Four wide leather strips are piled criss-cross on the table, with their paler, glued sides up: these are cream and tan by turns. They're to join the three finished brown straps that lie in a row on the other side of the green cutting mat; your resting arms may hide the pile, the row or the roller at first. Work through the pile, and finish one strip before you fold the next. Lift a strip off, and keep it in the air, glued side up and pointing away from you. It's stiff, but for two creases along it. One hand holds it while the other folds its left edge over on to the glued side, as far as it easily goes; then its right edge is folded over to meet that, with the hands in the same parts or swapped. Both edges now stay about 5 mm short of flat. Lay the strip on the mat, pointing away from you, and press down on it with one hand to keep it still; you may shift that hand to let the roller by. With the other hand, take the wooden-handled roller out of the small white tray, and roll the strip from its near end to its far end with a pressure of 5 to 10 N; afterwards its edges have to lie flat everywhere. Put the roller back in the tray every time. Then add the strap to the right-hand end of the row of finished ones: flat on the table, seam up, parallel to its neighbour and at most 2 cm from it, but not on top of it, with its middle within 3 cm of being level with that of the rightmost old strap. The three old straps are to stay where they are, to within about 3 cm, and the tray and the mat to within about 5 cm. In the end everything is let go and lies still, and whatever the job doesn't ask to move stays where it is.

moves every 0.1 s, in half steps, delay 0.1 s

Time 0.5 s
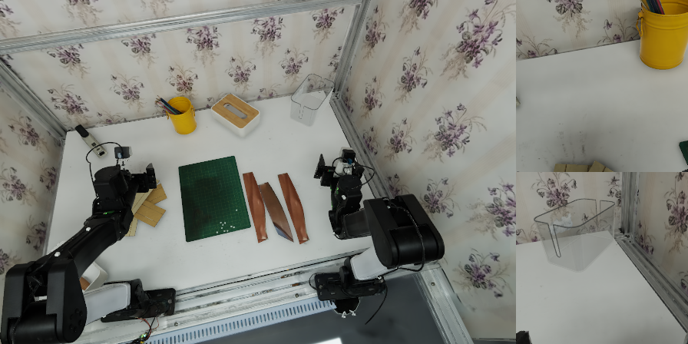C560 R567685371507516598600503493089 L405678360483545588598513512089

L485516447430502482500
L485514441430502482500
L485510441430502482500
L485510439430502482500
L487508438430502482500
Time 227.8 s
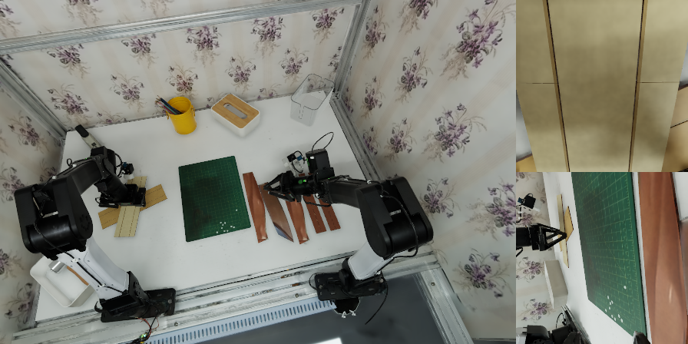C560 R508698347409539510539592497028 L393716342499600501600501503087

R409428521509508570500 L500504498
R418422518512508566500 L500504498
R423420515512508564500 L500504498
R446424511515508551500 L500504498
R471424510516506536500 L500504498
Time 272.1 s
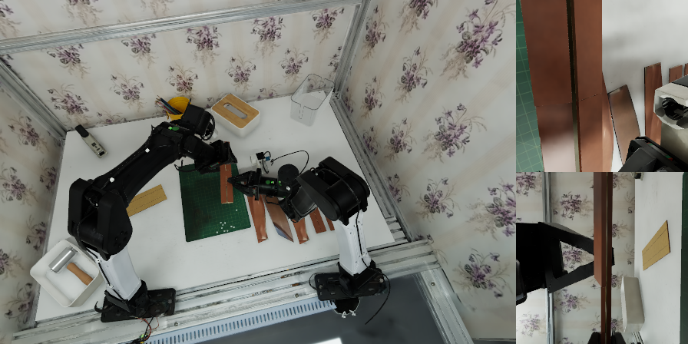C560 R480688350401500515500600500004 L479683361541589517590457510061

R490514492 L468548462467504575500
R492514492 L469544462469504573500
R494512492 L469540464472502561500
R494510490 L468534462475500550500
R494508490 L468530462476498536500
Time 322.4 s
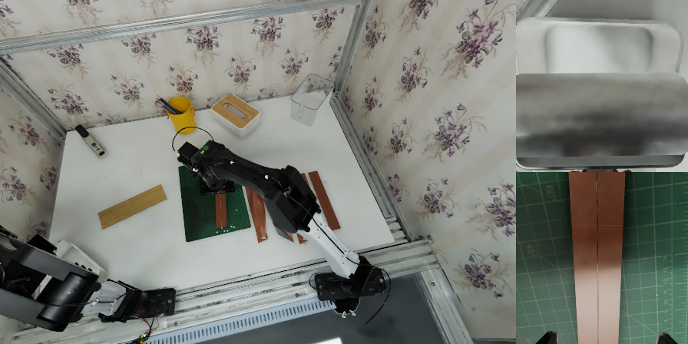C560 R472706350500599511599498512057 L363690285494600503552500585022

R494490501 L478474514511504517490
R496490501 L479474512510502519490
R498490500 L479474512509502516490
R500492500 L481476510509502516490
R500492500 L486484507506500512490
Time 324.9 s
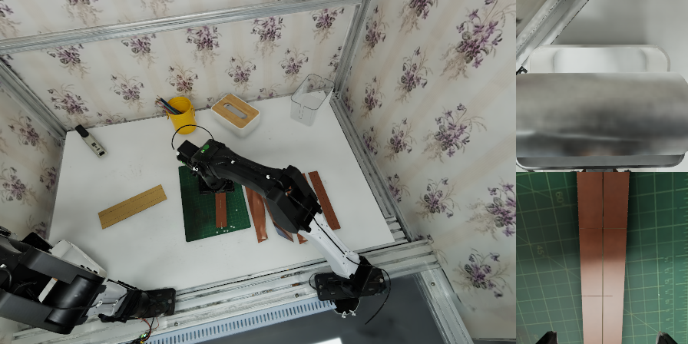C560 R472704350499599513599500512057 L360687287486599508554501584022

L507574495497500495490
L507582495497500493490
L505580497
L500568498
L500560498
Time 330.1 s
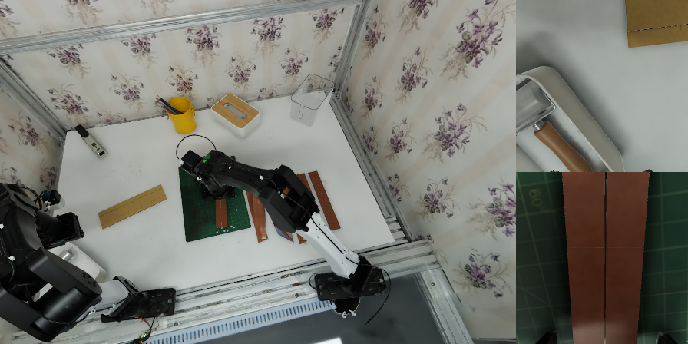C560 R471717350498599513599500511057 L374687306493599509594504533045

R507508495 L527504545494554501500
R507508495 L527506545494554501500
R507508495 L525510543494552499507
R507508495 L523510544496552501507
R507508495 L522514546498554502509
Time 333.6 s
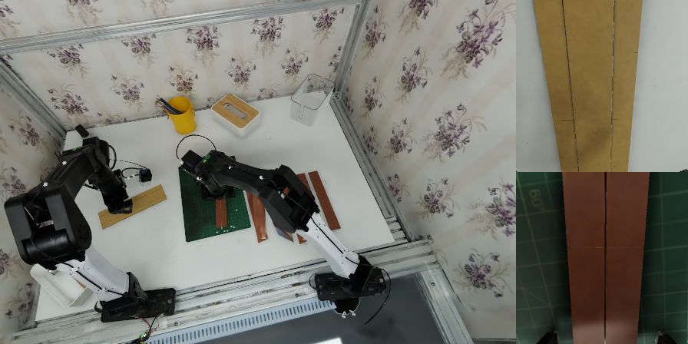C560 R471717350498599513599500511053 L395704340500600499549499413087

R503508495498500498492
R505506497498500498492
R505508497498500498492
R503508497498500498492
R503504497498500500492
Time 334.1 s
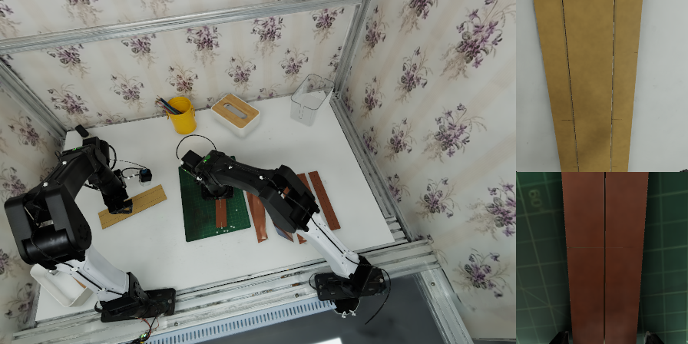C560 R471717350498599513599500511040 L395704340500600499549499413087

R503500497498500498492
R503500497498500498492
R503500497498500498492
R503500497498500500495
R503500497498500500495
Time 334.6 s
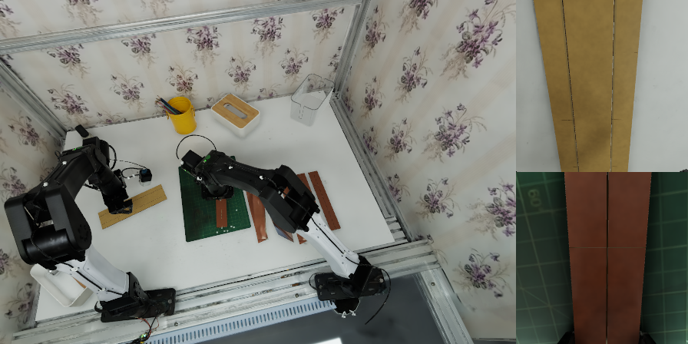C560 R471717350498599513599500511035 L395704340500600499549499413087

R503500497498500498506
R503500497
R503500497
R503500497
R503498497
R503498497
R503500497
hold
R503500497
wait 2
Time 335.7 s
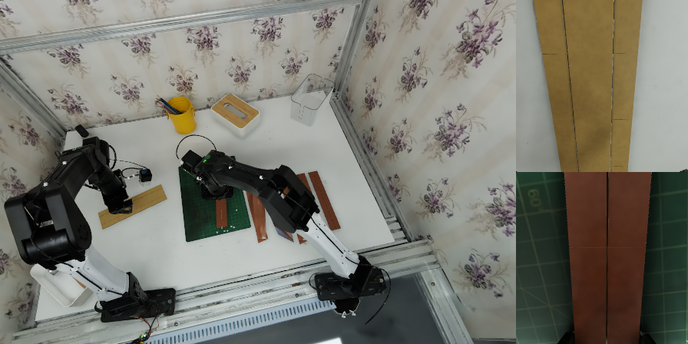C560 R471717350499599513599500511035 L395704340500600499549499413087

hold
hold
R500484498
R500470500
R510448502
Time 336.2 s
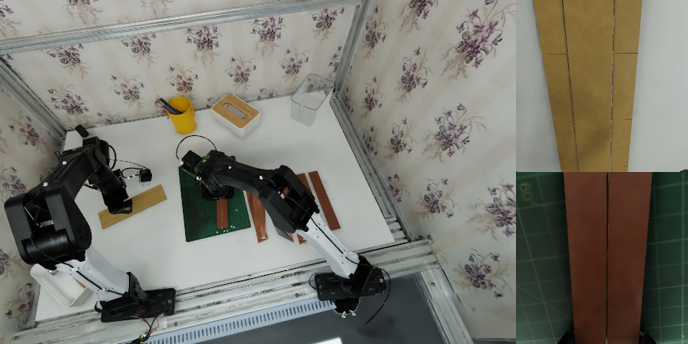C560 R473716349502599511599497511035 L395704340500600499549499413087

R516430510503498507500
R540408515506496510500
R560382517509494514500
R588374526513494517500
R599380533514492520500
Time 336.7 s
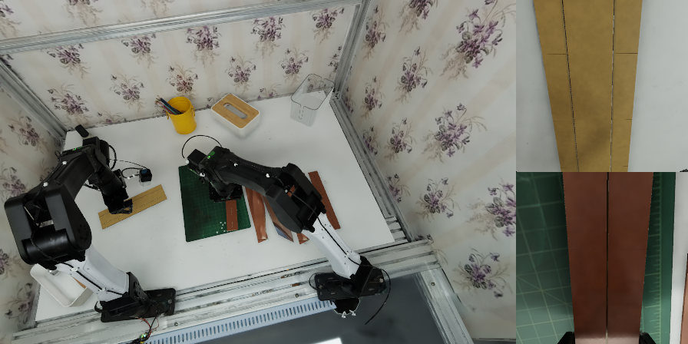C560 R485708346507600506599492512035 L395704340500600499549499413087

R608414530514490518500
R608446530514488518500
R608466528514488518500
R605470534516486518500
R602466539520486521500
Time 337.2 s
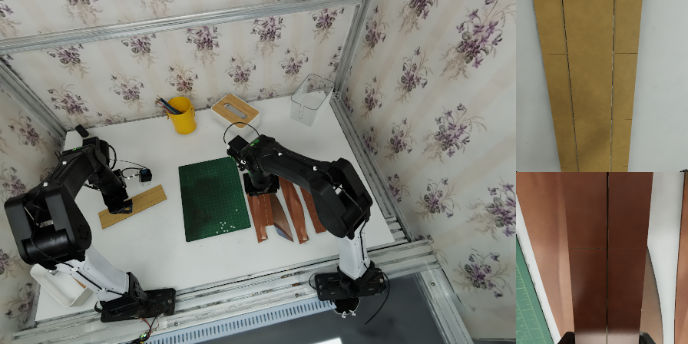C560 R514701345508600503599491513035 L395704340500600499549499413087

R602466539522484519500
R606468538522484519500
R608470539523482517500
R610474539523482515500
R613476538524480513500
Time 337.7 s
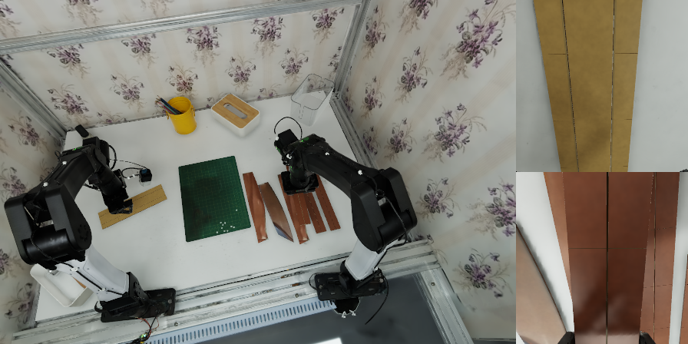C560 R542700346504600502599495514035 L395704340500600499549499413087

R607484536522480511500
R602490537523478509500
R586504538523478507500
R574514537525480508500
R563522539525480506500
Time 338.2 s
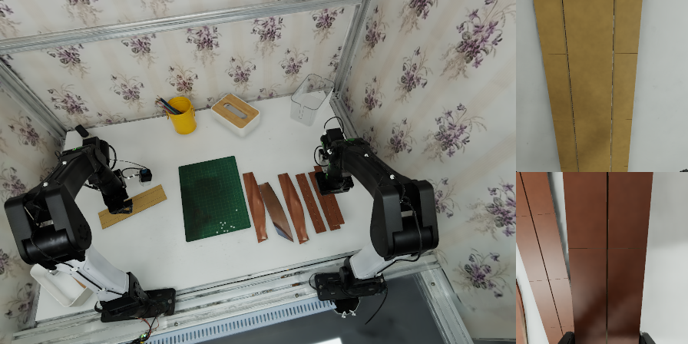C560 R564704346502600501598498518035 L395704340500600499549499413087

R558524542527482506500
R549520546528484504500
R541518544526486504500
R523508544524488503500
R511498541524490503500
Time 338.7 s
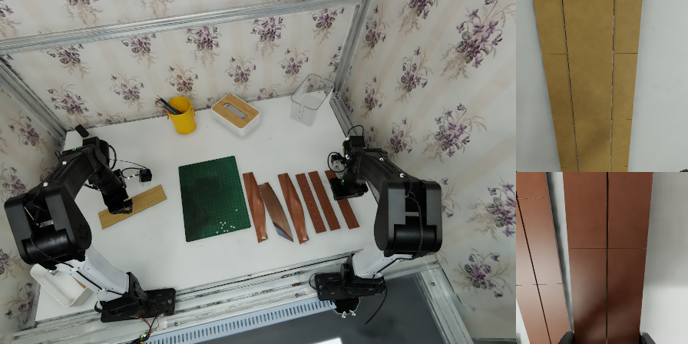C560 R574710346500600503597499523035 L395704340500600499549499413087

R503490540524492501500
R502488535522496501500
R503488533520496502500
R503486533520498502500
R504486530518498502500
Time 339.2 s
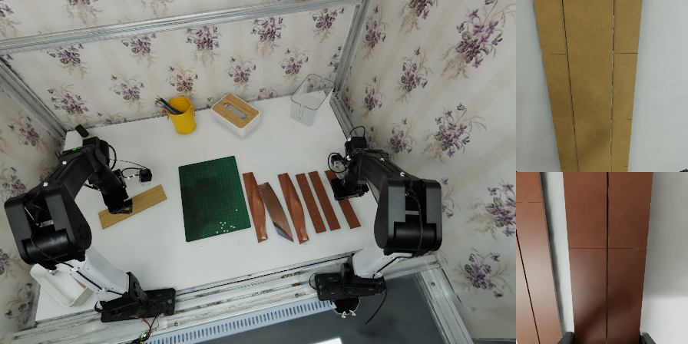C560 R574711348499600505597499525035 L395704340500600499549499413087

R503486525516498500500
R500488518512500501500
R500494510506500499500
R499498504
hold
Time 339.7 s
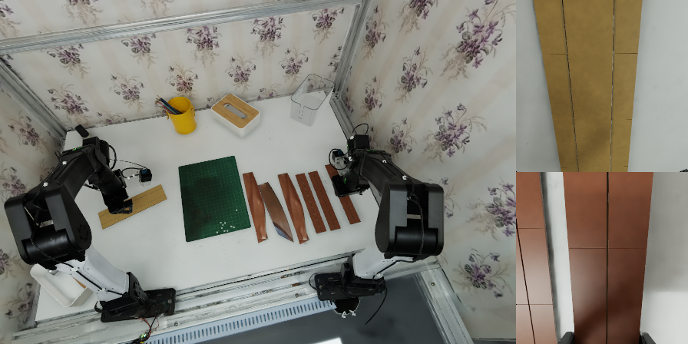C560 R575709351499599512597498526035 L395704340500600499549499413087

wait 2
R495512497
R489524495
R487536495
R482540496
R488536499
R493532503
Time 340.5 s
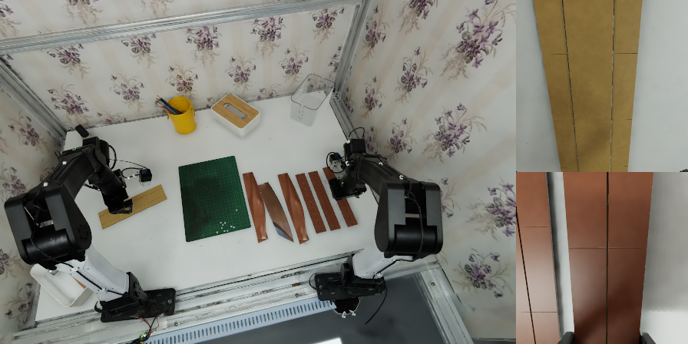C560 R573713350499599512596498527035 L395704340500600499549499413087

R497526503
R499524504
R498518500
R498514500
R498512498
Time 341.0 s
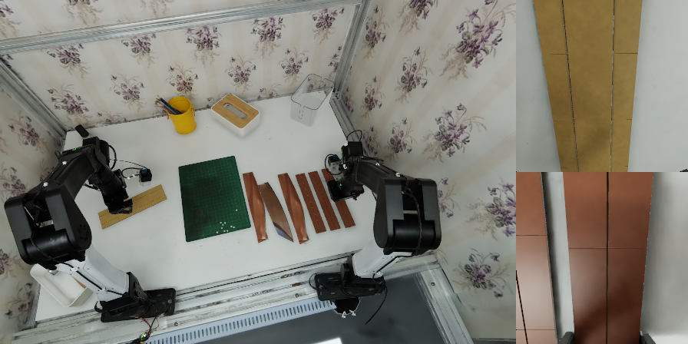C560 R573716350499599513597498526035 L395704340500600499549499413087

R498512498
R499512496
R499510496
R499506496
hold
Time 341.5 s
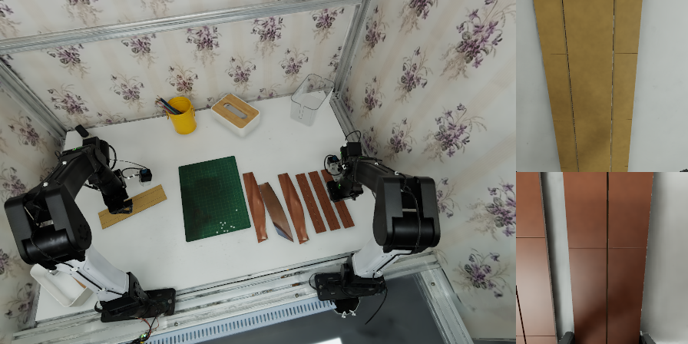C560 R572717350499599512597498526035 L395704340500600499549499413087

hold
hold
R502502500500500500514
R504502501500500502506
R504502501
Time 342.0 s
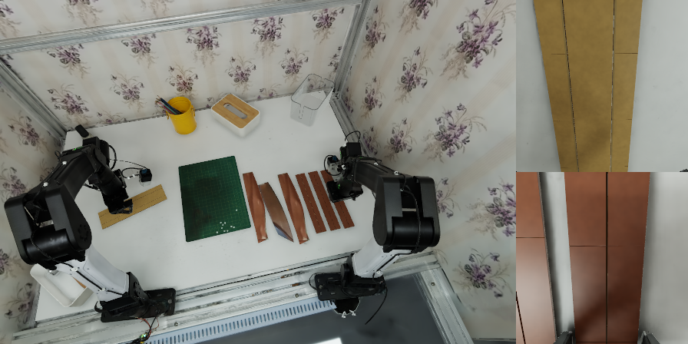C560 R572717350499599512597498525045 L395704340500600499549499413087

R504500501
R504498501
R504498501
R504498501
R504498501
R504498501
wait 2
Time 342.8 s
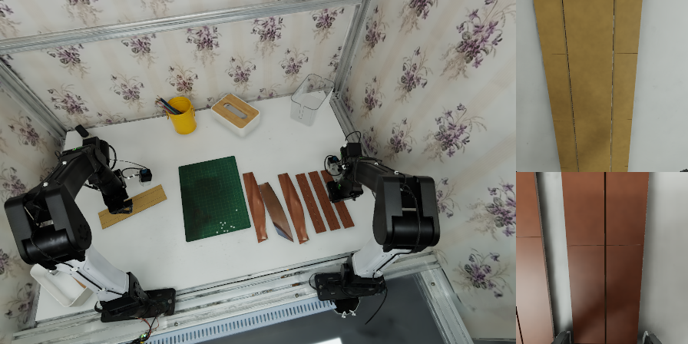C560 R572717350499599512597498525041 L395704340500600499549499413087

hold
hold
R500482502 L500514502
R500466502 L497530503
R501432504 L495550505
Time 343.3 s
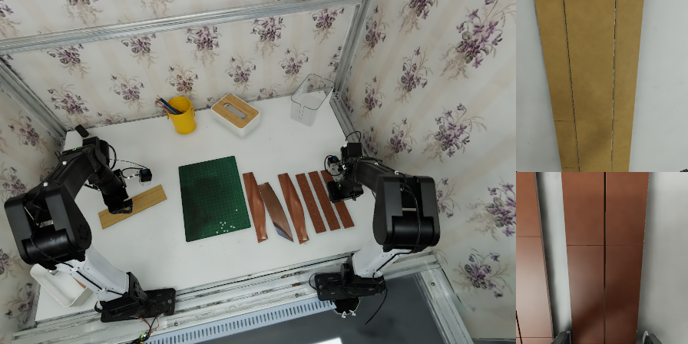C560 R572717350499599511597498526041 L395704341500600500549500413087

R501400506 L495566505
R480388508504502511500 L495560505
R460394497499504522500 L496548507
R431430487492506537500 L496532509
R413460478488508546500 L496524507
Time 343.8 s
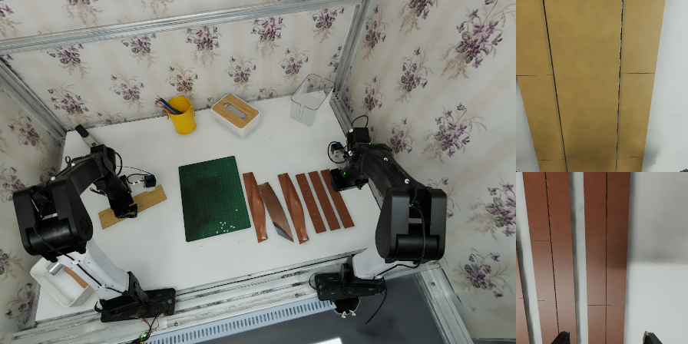C560 R570700353492599514597504525041 L395714341501600499549499413087

R400474480488508555500 L497522503
R392474488491508557500 L498520500
R390472496493510560495 L498516500
R388474497492510562495 L498512498
R388476497492510562495 L499510496
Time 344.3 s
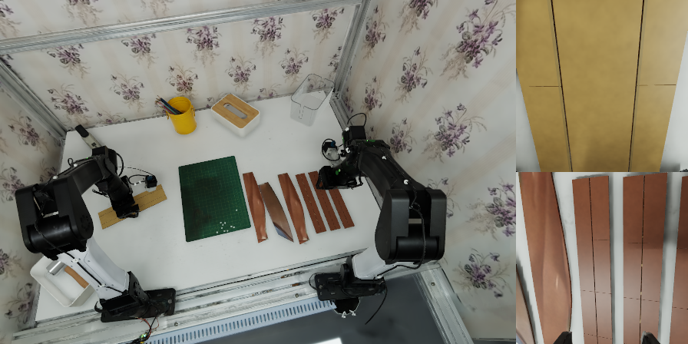C560 R553697350462592509591535520037 L395716342500600500549500413087

R388480497490510563500 L499510496
R388480497490510563500 L499510494
R389478502492510564500 L499508496
R389476502494510564500 L499504496
R390472506494508564500 L499504496
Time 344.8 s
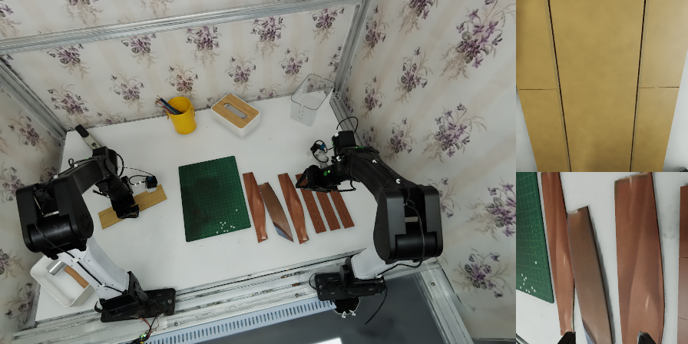C560 R535696349434575508575565512035 L395717342500600500549500413087

R392468508496508565500 L499504496
R393462513496508565500 L499504496
R393460513496508565495 L500504498
R394456515498508565495 L500504498
R394452517500508566495 L499504496
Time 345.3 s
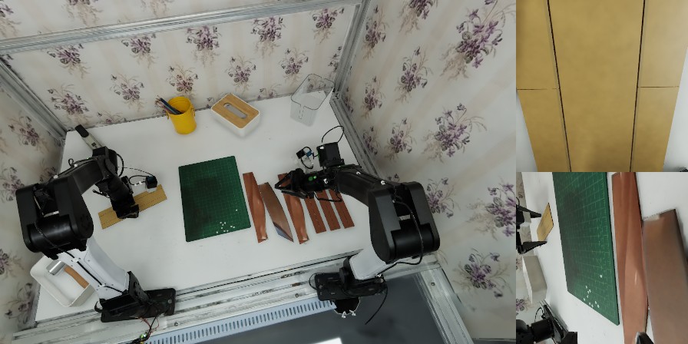C560 R516697347413549509550587502031 L394717342500600500549500413087

R395446520502508566500 L498504498
R396438524506508567500 L500504498
R396430524509510570500 L500504498
R404426517509510568500 L498504498
R413426511510510564500 L499504496
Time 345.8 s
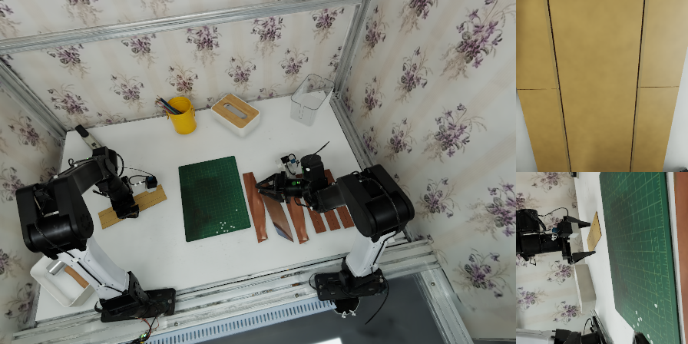C560 R500698349404524512523597493028 L394717342500600500549500413087

R439426509513508552500 L501504496
R463428508516508538500 L500504498
R485428511518506529500 L500504498
R493440511516506520500 L501504496
R494460507511504513500 L499504496
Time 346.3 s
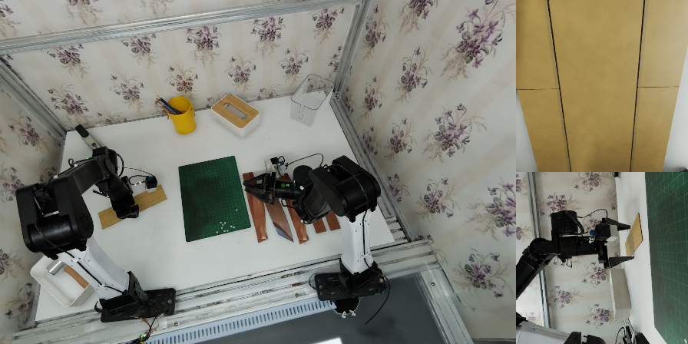C560 R492692349401505514505600495028 L394717342500600500549500413087

R495472505508502508500 L498504498
R495476505508502508500 L501504496
R497480503507502506500 L500504498
R495484503505500503500 L499504496
R496492501 L498504498
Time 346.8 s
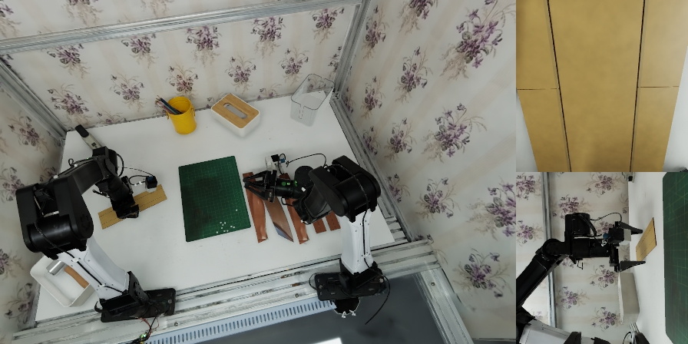C560 R492689350401502516501600497028 L394717342500600500549500413087

R496494501 L500504498
R498496500 L500504498
L499504496
L498504498
L501504496500498500495
L500504498500498500495
